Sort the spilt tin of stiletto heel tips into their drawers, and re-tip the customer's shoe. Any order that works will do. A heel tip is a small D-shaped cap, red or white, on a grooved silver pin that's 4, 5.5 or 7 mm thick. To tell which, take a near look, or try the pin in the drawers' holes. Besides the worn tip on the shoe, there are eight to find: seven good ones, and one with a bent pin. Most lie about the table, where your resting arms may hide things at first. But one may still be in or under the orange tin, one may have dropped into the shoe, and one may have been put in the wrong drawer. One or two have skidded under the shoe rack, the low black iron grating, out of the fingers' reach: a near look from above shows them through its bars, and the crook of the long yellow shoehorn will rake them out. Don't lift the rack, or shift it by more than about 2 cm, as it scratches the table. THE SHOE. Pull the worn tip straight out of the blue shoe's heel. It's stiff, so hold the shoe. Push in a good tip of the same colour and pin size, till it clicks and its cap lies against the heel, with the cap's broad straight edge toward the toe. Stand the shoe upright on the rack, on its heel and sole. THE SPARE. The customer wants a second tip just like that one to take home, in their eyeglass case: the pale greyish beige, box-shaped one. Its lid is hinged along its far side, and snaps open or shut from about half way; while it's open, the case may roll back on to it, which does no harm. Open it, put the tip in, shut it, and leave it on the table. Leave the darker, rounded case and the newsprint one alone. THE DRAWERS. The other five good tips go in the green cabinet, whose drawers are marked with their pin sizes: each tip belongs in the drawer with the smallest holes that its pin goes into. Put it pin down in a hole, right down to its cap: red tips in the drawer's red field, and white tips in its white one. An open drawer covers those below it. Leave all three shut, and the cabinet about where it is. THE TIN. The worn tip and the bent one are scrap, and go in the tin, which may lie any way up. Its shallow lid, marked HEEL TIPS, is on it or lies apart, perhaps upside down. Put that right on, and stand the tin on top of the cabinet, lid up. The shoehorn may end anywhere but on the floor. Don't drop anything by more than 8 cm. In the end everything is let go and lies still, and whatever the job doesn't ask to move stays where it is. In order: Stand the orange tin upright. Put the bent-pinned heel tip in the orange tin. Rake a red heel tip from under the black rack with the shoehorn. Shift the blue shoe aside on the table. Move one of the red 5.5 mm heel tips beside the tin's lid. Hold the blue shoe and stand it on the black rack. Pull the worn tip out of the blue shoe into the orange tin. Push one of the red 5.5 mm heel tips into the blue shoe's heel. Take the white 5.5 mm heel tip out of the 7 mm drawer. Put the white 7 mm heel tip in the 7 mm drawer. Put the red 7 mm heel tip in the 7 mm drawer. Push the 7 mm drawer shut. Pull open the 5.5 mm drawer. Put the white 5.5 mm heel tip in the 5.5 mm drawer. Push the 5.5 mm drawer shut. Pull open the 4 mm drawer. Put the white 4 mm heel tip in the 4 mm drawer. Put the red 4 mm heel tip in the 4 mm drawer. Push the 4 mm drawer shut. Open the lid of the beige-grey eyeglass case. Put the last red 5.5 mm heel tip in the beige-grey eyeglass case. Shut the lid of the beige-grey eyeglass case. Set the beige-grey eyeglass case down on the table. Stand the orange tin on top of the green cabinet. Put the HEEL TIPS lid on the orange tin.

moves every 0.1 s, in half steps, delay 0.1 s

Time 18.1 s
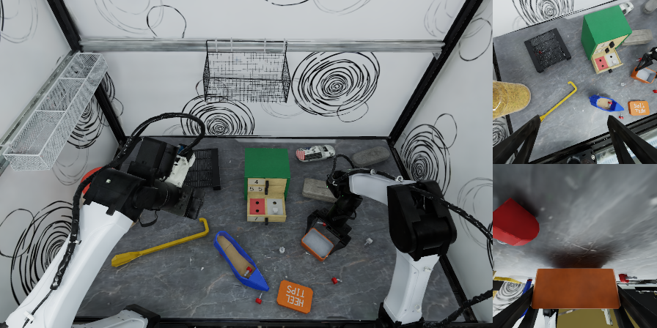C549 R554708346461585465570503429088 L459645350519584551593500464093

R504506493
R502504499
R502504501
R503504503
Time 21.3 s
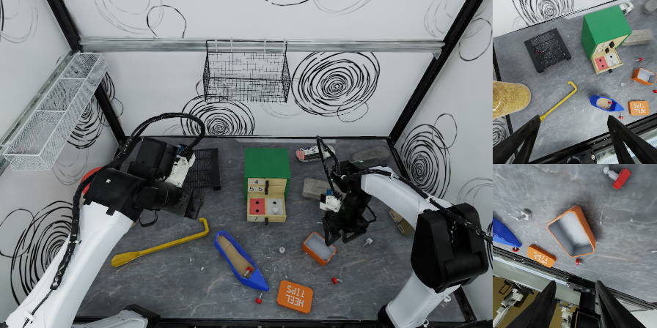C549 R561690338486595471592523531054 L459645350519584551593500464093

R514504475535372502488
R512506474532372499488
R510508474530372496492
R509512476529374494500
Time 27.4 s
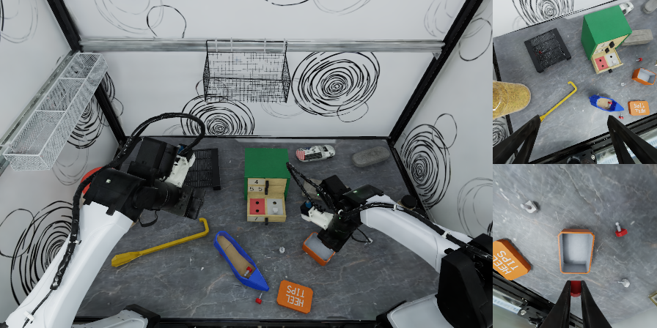C549 R557694341496600506570499571015 L459645350519584551593500464093

R493498510504504507500
R495498509503502505500
R496498507503502505500
R496498505
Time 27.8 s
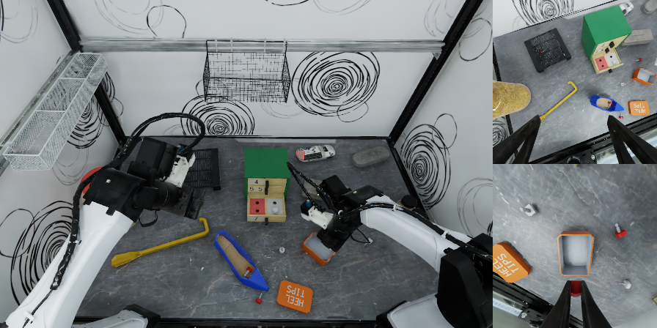C549 R557694341495600506571499570015 L459645350519584551593500464093

R499498504
hold
hold
hold
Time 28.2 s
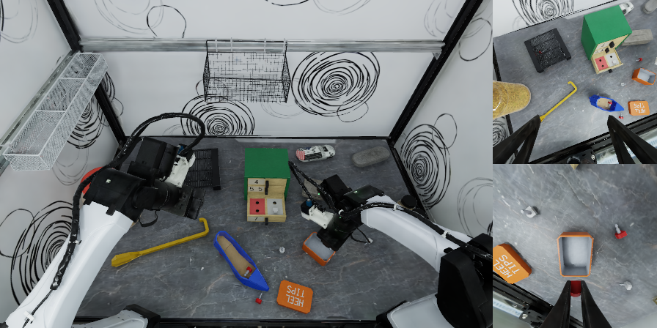C549 R556695342494600507572500570015 L459645350519584551593500464093

hold
R492518512505500504500
R484538525513500506500
R487554521511500505500
R489560516507500504500
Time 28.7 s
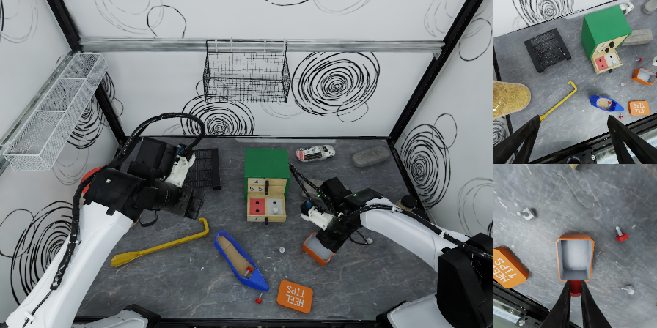C549 R556698342493599509572499570015 L459645350519584551593500464093

R493558510504500501500
R494552507500500500500
R498542501498500499500
R499534496496500499500
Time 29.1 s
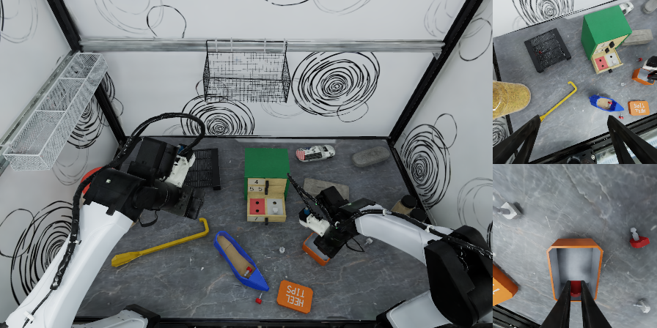C549 R556707342493599509572499569015 L459645350519584551593500464093

R499522496
R499512498
R498508501
R498506501
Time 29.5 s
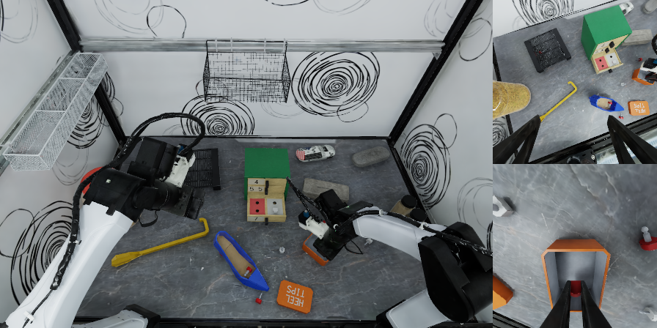C549 R556709341493599508572500569015 L459645350519584551593500464093

R498506499
R499506498
R498506499
hold
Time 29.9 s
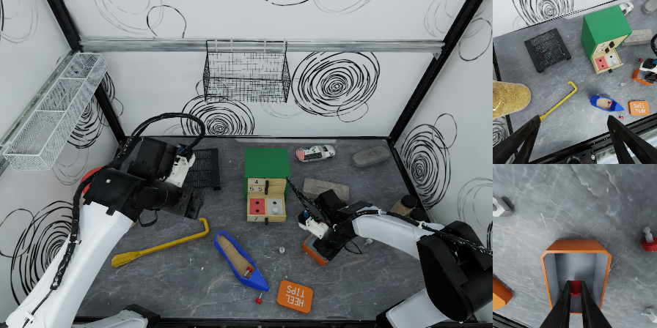C549 R556710341493599507572500569015 L459645350519584551593500464093

hold
hold
hold
hold
R499498502500500500514
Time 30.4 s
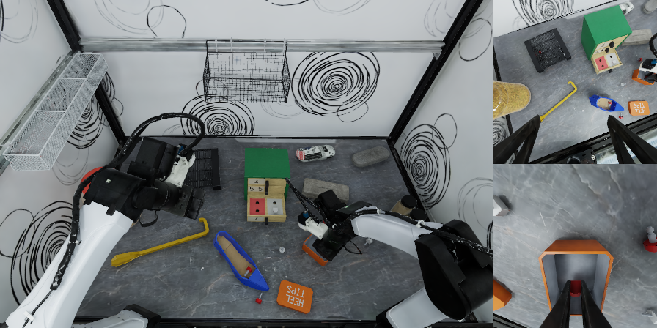C549 R556710341493600507572500569015 L459645350519584551593500464093

R499498502500500500512
R499498502500500500508
hold
hold
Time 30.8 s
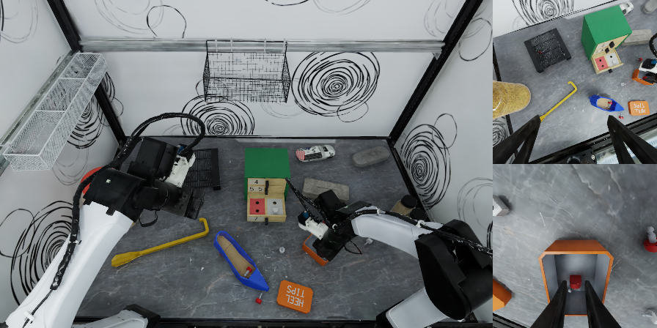C549 R556710341493600507572500569026 L459645350519584551593500464093

hold
R497498503
R497498503
R506470487494500498500
R512442472488500497500
R486408498502502509500 L476522497498518522494
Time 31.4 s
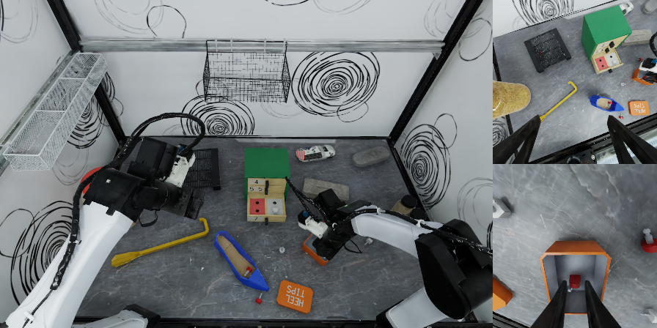C549 R556708342494600505572501569026 L459645350519584551593500464093

R457388525517500522500 L452546494495538546494
R408386565541498545500 L426580491483554564488
R367392590559494563500 L406604487474562576488
R348404593566486574500 L401618490464566573488
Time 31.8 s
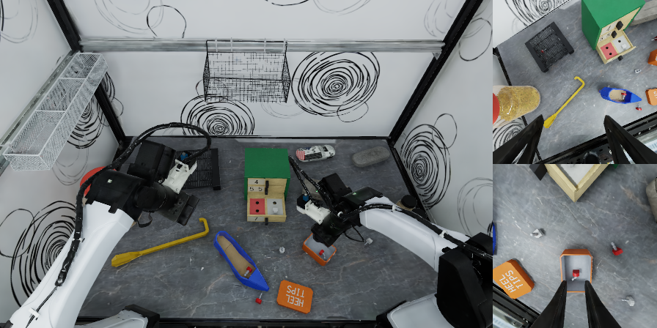C549 R549693348481597518572502569026 L453651350511588546585515450081

R340404599571482579500 L401622490457570567488
R346408590571476579500 L403622490455570555488
R349406583571472579500 L406620493453570547488
R353414576569468577500 L410622494454566535488
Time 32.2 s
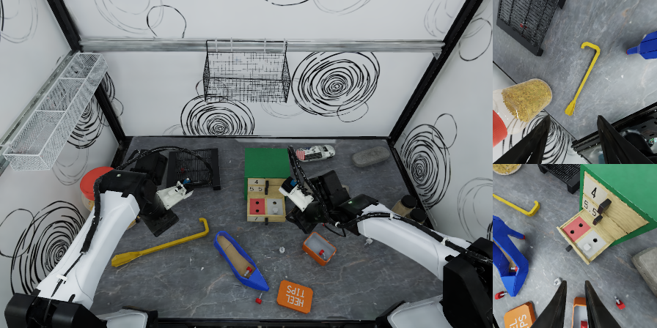C549 R527683361448575541565504576026 L437671349493597525561524424063

R357422567566464574500 L413622497455562526488
R371440556560466566500 L424618494459550517488
R384450547553466559500 L437610494466538511488
R413478533538474542500 L458590481472522504488
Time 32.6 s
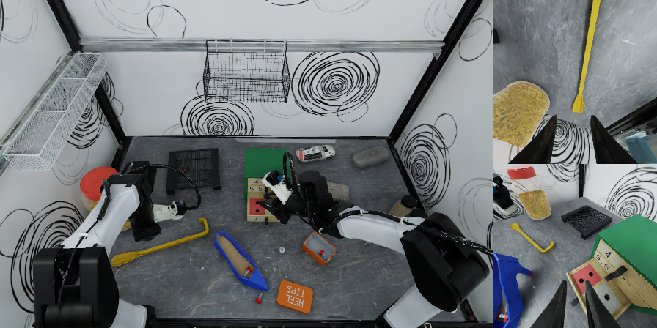C549 R507680371423545545552503586026 L424690349484599506538511408045

R436500525522482525500 L473572471477510501488
R459480517518490518500 L486544475484504499492
R474464511516494515500 L494524479488502499500
R484460506515496513500 L496512484492502500500
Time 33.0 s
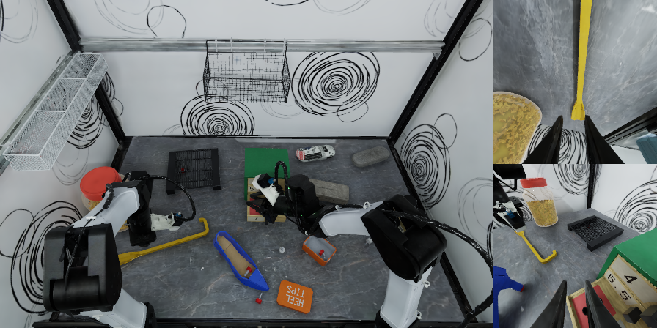C549 R499686375416535541545502589026 L420700347483599498533504406031

R489466503512496510500 L497510482490502499500
R489472503510498507500 L498510479490500499500
R491476502508498507500 L498510479490500499500
R493480502508498507500 L498510479490500499500
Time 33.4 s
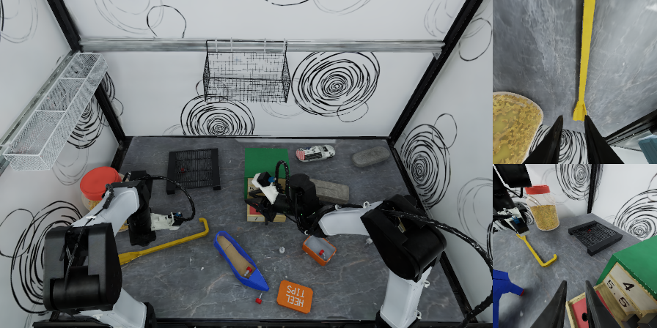C549 R498683375414531541544501590026 L420700347483599499532504405031

R494486500505500504500 L499508483490500499500
R496492501 L500504487492500500500
L500502492
L501498496
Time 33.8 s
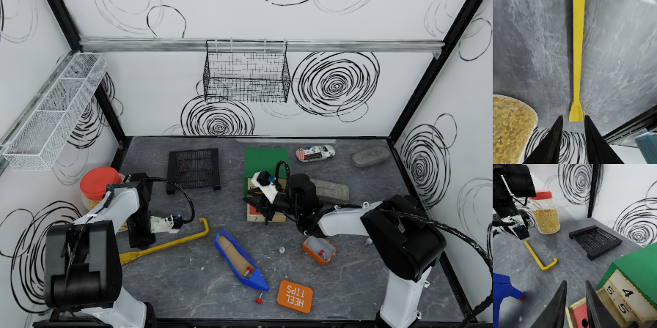C549 R497681375413528541543499590026 L420701345483598495532500405031

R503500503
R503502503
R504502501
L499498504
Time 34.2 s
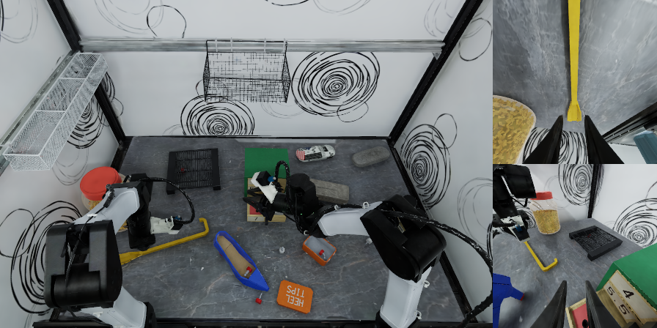C549 R497681375413528541543499590026 L420701345483598493532499405031

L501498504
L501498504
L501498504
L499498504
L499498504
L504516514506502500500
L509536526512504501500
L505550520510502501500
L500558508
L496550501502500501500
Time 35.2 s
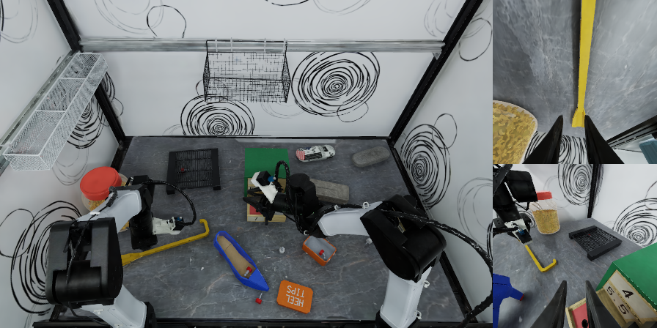C549 R497681375413528541543499590026 L420706346483598496531502405031

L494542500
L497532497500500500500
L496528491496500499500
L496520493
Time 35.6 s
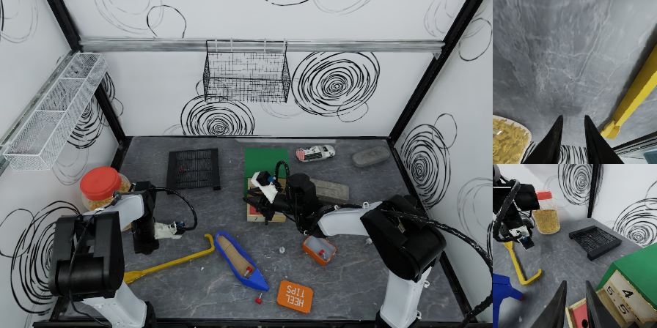C549 R497681375413528541543499590026 L420711346483598496532501405031

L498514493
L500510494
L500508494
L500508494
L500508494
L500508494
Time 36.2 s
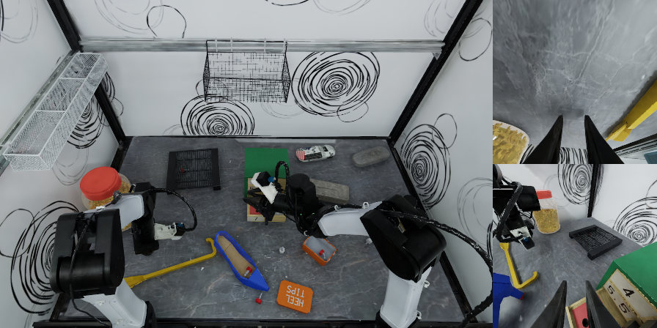C549 R497681375413528541543500590026 L419712345483598494532500405031

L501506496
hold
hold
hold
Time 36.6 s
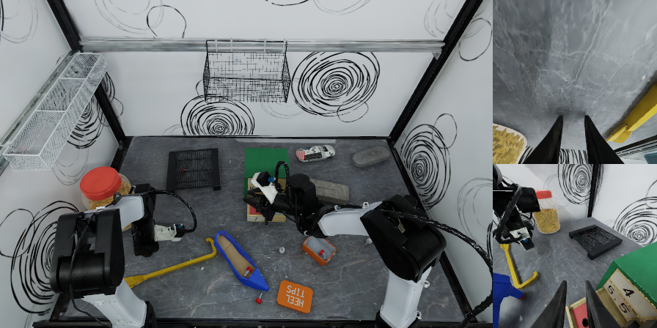C549 R497681375413528541543500590026 L419713345483598494531500405031

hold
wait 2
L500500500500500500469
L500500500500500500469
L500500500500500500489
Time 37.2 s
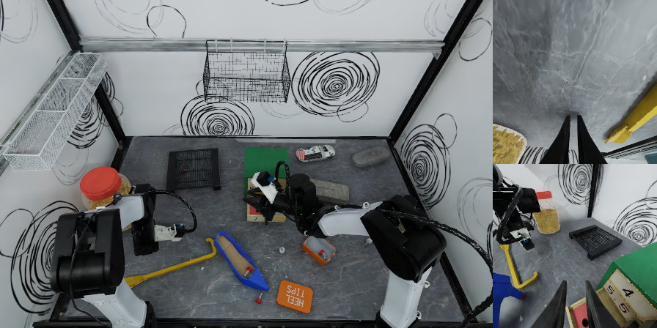C549 R497681375413528541543499590026 L419713345483598494531500405006

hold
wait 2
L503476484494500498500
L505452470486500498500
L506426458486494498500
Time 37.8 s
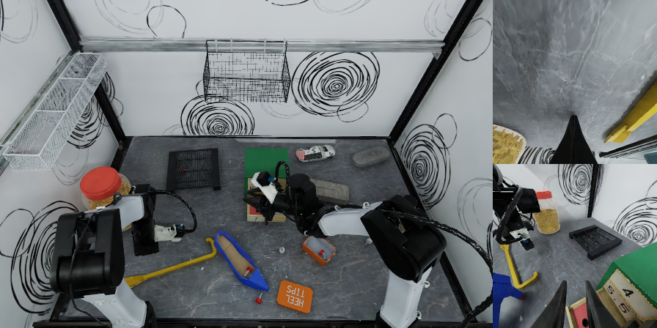C549 R497681375413528541543499590026 L419713343483598492531498405000

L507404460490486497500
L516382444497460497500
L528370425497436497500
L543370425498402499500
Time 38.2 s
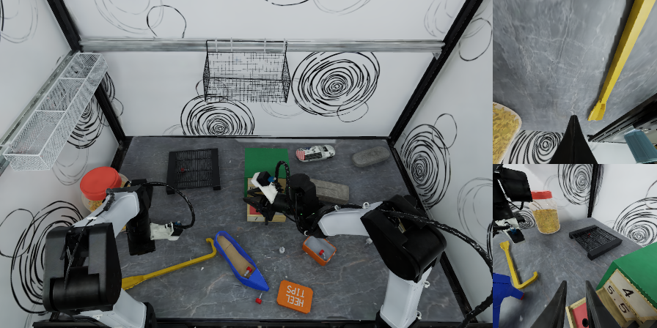C549 R497681375413528541543499590026 L420700338485598488539494408000

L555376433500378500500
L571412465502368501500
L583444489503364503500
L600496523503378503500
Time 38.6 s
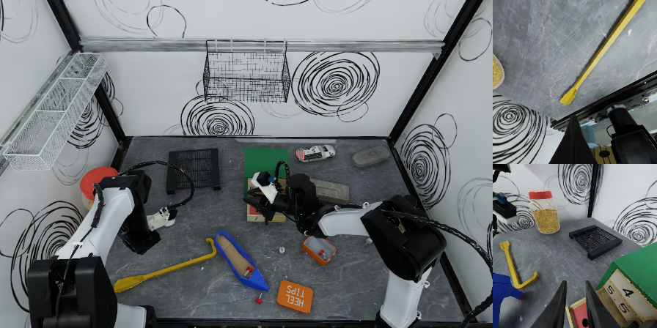C549 R497681375413528541543499590026 L428685332492599485579497439000

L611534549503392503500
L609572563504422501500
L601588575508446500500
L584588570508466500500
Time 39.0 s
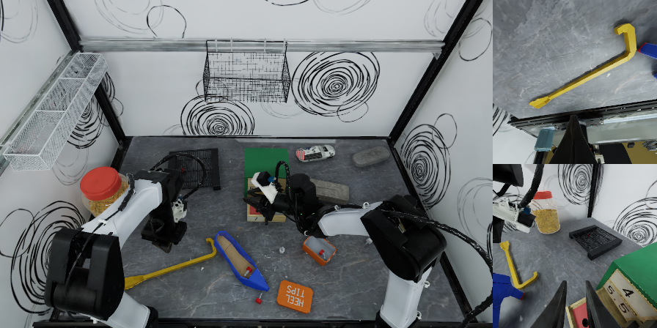C549 R497681375413528541543499590026 L444692336496598479597499476000

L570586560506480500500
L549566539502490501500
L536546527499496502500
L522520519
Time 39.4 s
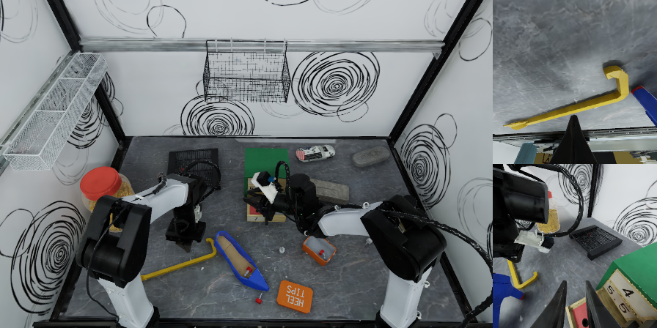C549 R497681375413528541543499590026 L454706342496597476599500484000

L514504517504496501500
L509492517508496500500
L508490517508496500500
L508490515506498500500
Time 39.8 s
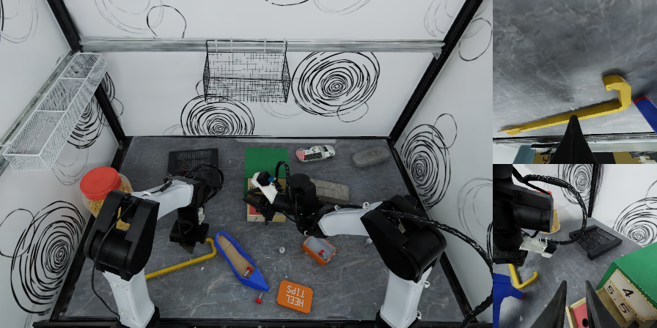C549 R497681375413528541543499590026 L455709342496597475599500484000

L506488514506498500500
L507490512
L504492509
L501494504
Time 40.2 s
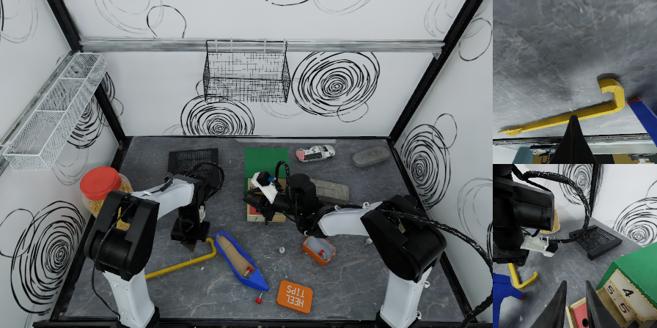C549 R497681375413528541543499590026 L456708344496597476599500485000

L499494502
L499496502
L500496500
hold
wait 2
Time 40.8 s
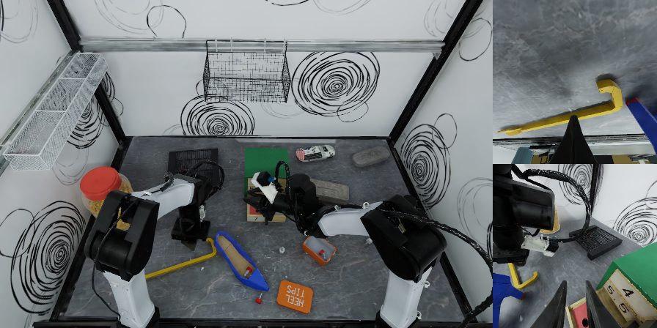C549 R497681375413528541543499590026 L456708344496597477599500485000

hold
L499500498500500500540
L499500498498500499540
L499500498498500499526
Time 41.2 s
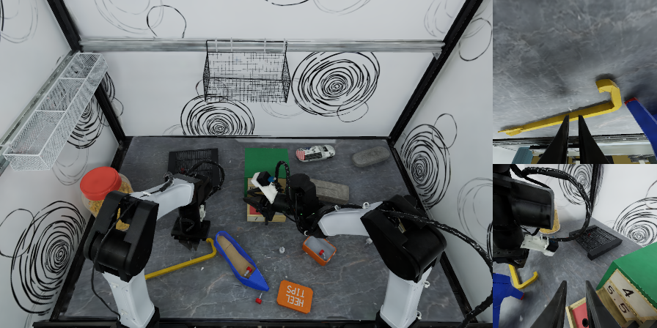C549 R497681375413528541543499590026 L456708344497597478599500485027

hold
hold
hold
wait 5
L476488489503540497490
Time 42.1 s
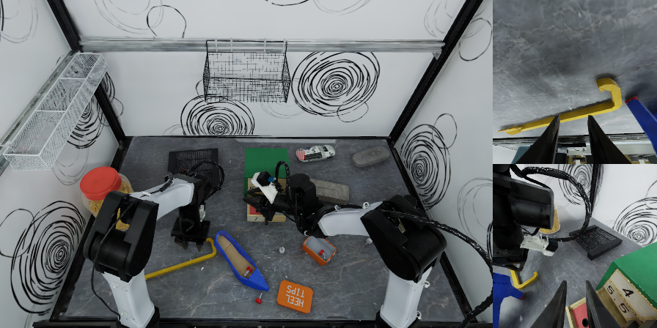C549 R497681375413528541543499590026 L456707344496597477599500485040

L450476477504580493490
L421462456505614491494
L401454440504630495500
L394460434500636500500
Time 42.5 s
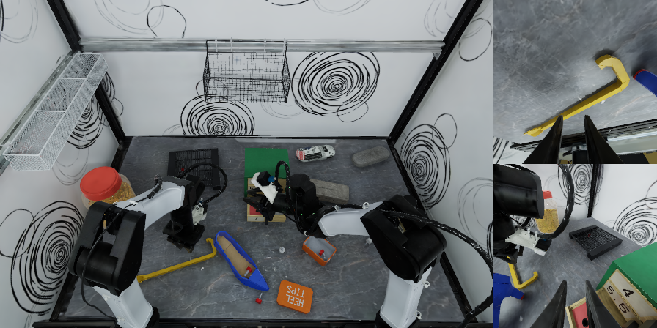C549 R497681375413528541543499590026 L450703341495598483588497453031

L396466434499636504500
L402486444498620508500
L410500451499604510500
L433524457496564507500
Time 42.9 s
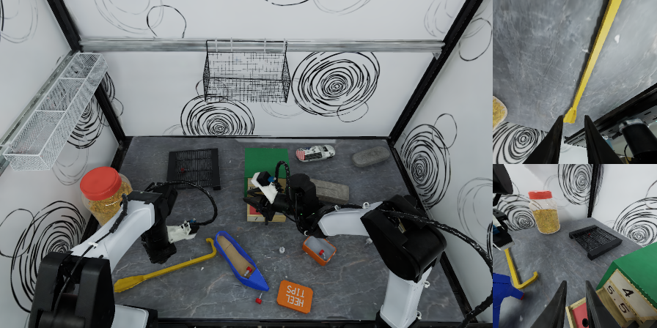C549 R497681375413528541543499590026 L434696332487599493549501413031

L456542464494532505500
L478538483496514501500
L491526495500508500500
L498514506502506501500
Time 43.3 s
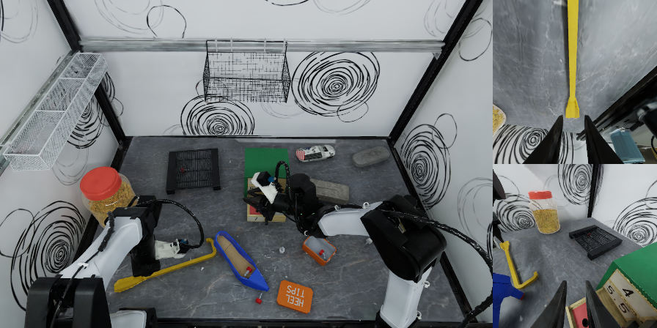C549 R497681375413528541543499590026 L427700326483598493533499406031

L499512504
L499512502
L498512499
L499510498
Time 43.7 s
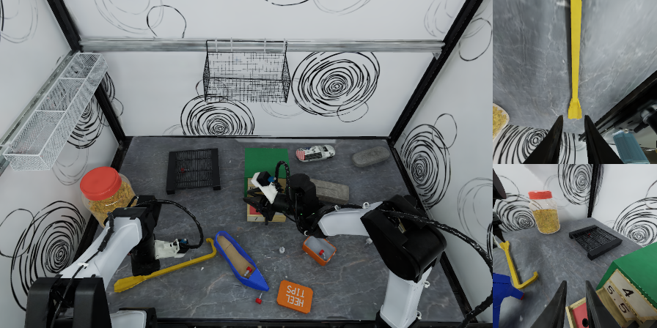C549 R497681375413528541543499590026 L427700326483598494532500405031

L499508498
L500504500
hold
hold
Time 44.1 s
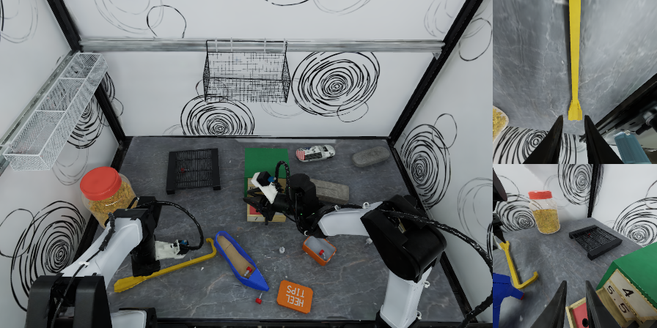C549 R497681375413528541543499590026 L426701326483598494531500405031

hold
hold
L497520510506502500500
L494540519511502499500
L492550514508502500500
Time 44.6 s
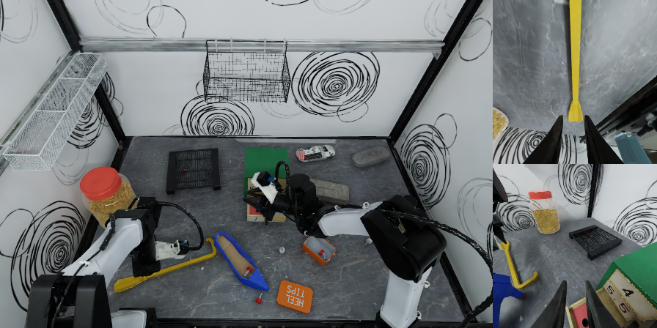C549 R497681375413528541543499590026 L426703326483598495531500405031

L490548514506502500500
L492538512
L493532508504500499500
L495522503502500501500
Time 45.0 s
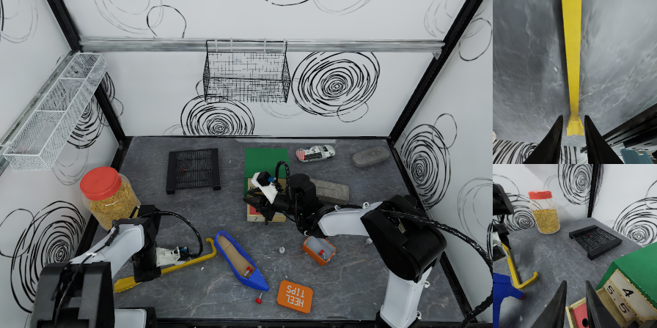C549 R497681375413528541543499590026 L425711326483598495530500405031

L497518497498498499500
L496510499
L498504499
hold
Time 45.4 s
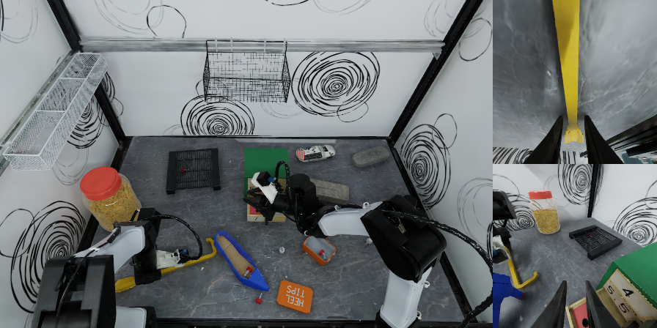C549 R497681375413528541543499590026 L425713325483598493531499405031

hold
hold
L499500502502500501470
L499500502502500501470
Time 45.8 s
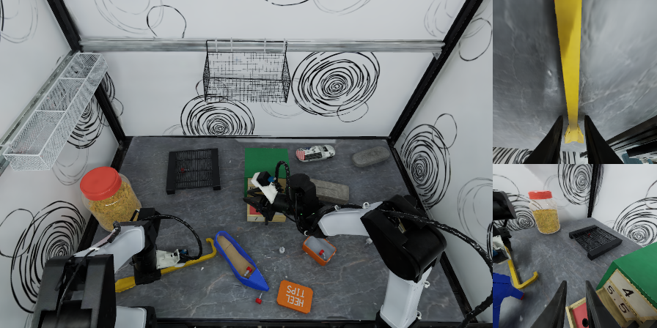C549 R497681375413528541543499590026 L424713325483598494531499405022

L499500502502500501488
L499498502500500500488
L500498500500500500488
L501474484494502500490
L501448469486504498490
L491426472488490497490
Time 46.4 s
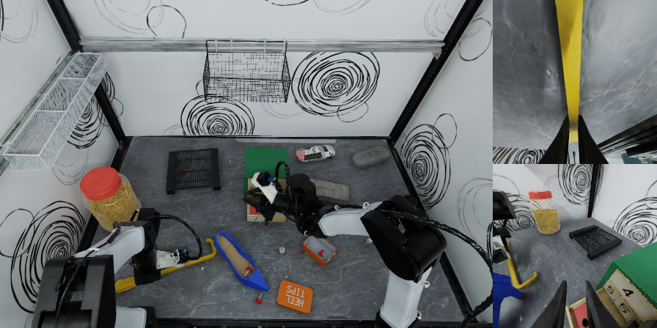C549 R497681375413528541543499590026 L424713324483598492531498405013

L481414486495476496490
L505416512501430496490
L535422529504390493490
L587450551504368493490
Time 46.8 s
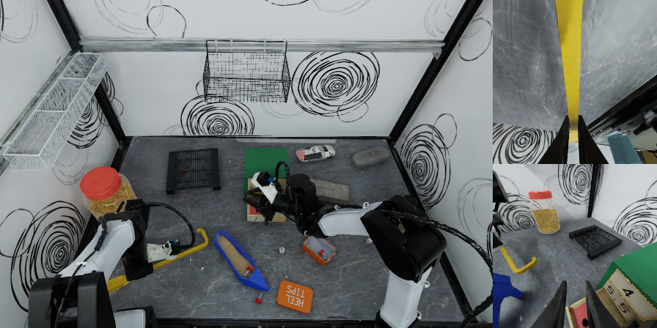C549 R497681375413528541543499590026 L422701325484598491547499412013

L622478559502360492490
L644506557495370494490
L646520557492376498490
L632530562493398502490
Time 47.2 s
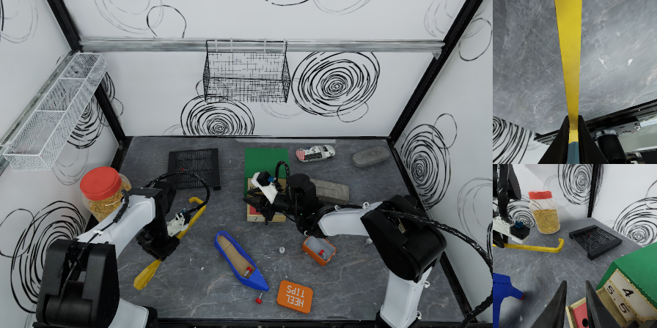C549 R497681375413528541543499590026 L439699334492599485586499449013

L615540563495418503490
L575542549497446503490
L543540538497470503490
L520522523498484501490
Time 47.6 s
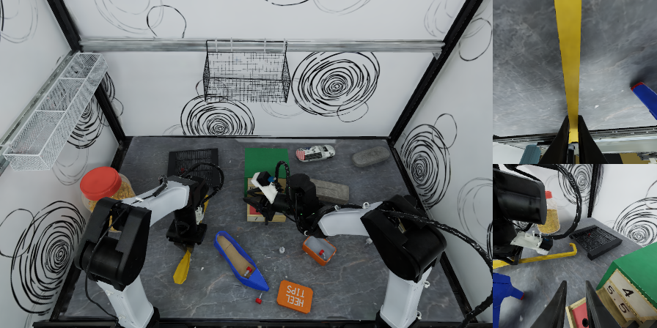C549 R497681375413528541543499590026 L454706341495597477598500480013

L513506519500492500490
L514496517502494499490
L513494514
L511496512
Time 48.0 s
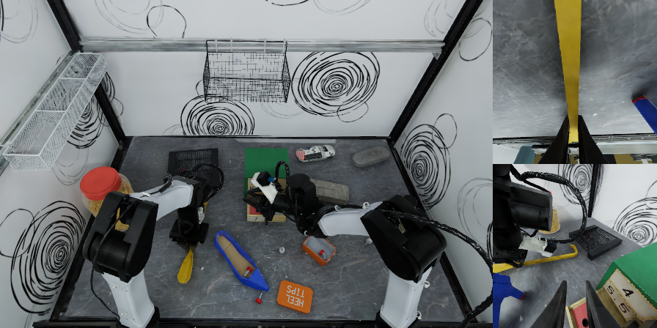C549 R497681375413528541543499590026 L455708343495597476599501483013

L512496510
L508498507
L506500502
hold
